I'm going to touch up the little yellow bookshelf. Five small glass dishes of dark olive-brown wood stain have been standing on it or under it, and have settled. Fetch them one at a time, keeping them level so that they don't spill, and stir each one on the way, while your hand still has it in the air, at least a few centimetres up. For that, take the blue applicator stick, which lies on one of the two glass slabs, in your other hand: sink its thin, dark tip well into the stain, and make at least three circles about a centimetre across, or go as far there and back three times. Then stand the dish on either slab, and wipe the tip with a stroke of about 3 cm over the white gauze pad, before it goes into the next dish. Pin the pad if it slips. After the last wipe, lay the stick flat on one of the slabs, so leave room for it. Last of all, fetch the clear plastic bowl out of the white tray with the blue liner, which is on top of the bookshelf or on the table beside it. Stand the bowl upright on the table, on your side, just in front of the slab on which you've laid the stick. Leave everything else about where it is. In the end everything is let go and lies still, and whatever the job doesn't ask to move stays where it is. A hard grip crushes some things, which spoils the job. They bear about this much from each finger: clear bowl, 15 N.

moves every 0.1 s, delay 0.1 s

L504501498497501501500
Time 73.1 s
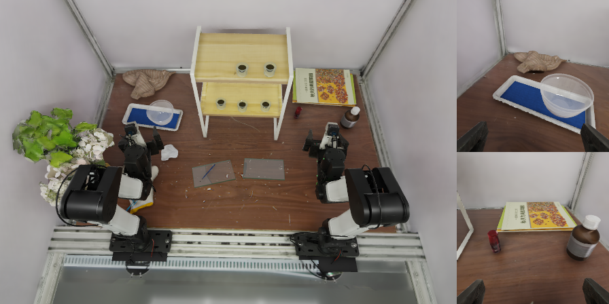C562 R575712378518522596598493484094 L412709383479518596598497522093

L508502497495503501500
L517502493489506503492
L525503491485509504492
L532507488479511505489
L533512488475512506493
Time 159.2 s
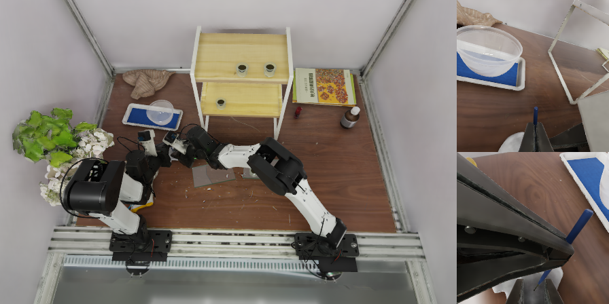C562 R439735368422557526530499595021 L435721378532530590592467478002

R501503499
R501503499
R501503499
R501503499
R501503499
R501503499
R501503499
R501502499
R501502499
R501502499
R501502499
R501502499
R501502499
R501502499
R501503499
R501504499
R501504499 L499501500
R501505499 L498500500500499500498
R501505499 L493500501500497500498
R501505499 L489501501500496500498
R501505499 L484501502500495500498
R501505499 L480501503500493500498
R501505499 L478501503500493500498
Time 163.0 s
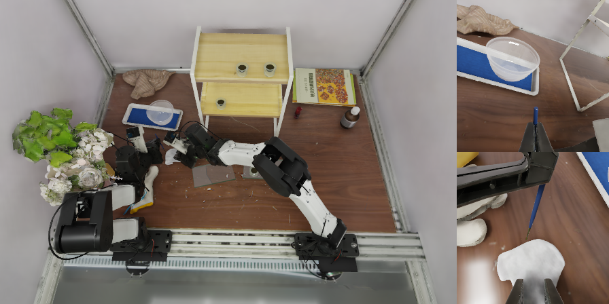C562 R443730364428566520530503595021 L427714377524534591593466489002

R505426509509502512500 L496483507505499501498
R516425507509503511500 L497488505504499500498
R513425508509503512508 L498494502
R502423513510502514508
R495429518511502514505
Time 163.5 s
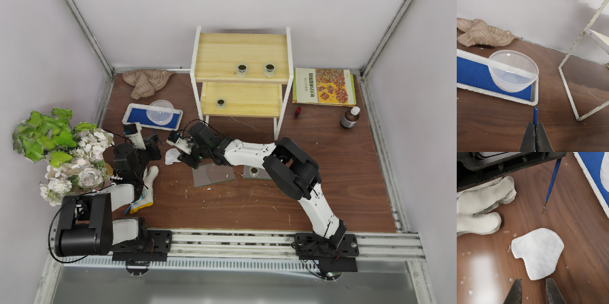C562 R447724361428567520530503595028 L426710379522530593594467488002

R505432517511508514500
R515426516512513516500
R513425516512512516510
R501421520513509518510
R491424522513506518506
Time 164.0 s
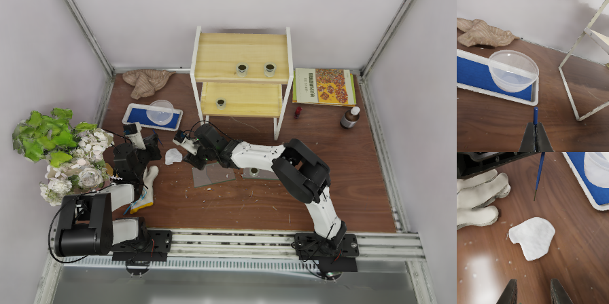C562 R453723360431568526537502593035 L426710379522530593594467488002

R500427520514512518500
R501430518513511517500
R500430517513509517500
R492427518513506518500
R491430516512504517500
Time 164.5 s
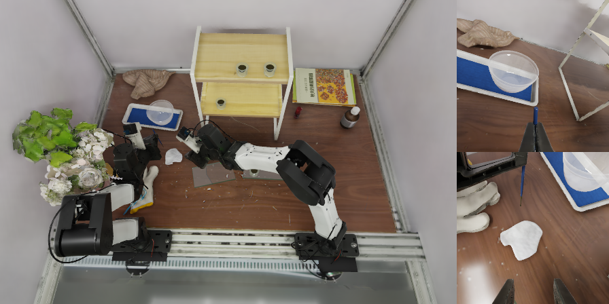C562 R455720362432565534545500590038 L426710379522530593594467488002

R501427514513510518500
R501428513513510518510
R508425513514515519510
R511428513515520519506
R519433512514524518511
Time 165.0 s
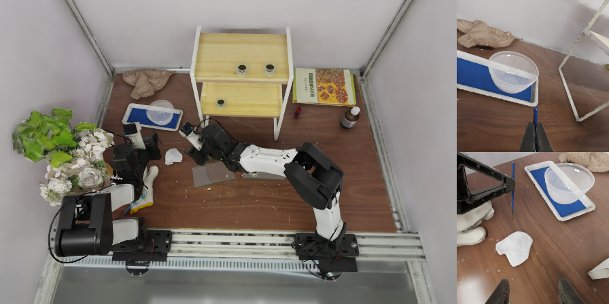C562 R458713364432558544553498585047 L426710379522529593594467488002

R523432514514527518510
R525431519514529518506
R528433522513531516500
R531438523511531514500
R533443523510532512500
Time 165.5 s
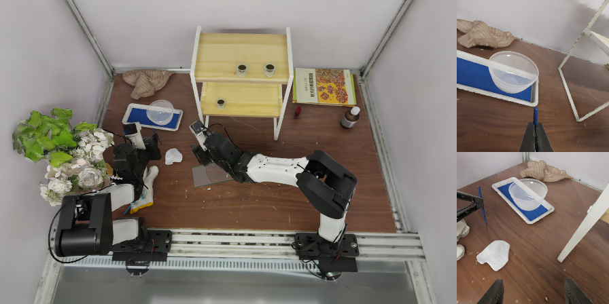C562 R467705366448549570578494562058 L426710379522529593594467488002

R536448521509532510500
R538452520508532509500
R536454523507528509500
R532453525508523510500
R526452524508518511500
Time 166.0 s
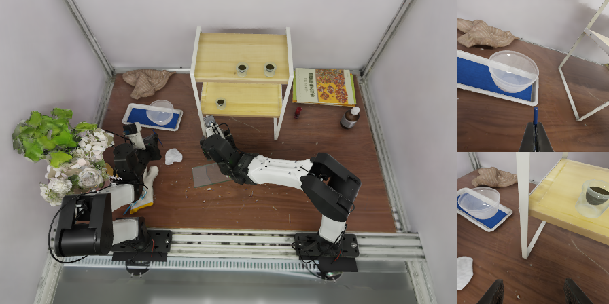C562 R477703371472547583592490537058 L426710379522530593594467488002

R522455524508513511500
R517456523508510511500
R513457521508507511500
R509458519508505511500
R507458517508504511500
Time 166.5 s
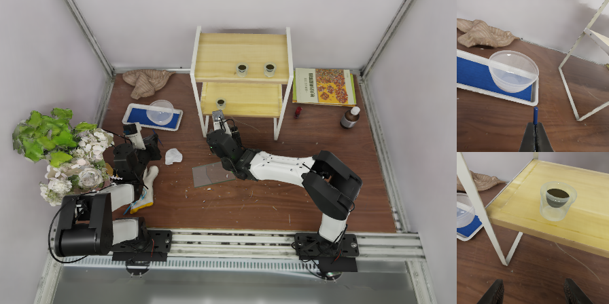C562 R484703377482547587596490526058 L426710379522530593594467488002

R506459517508503511500
R503459514508502510500
R502460514508502510500
R501461514508501510500
R501462513508501510500
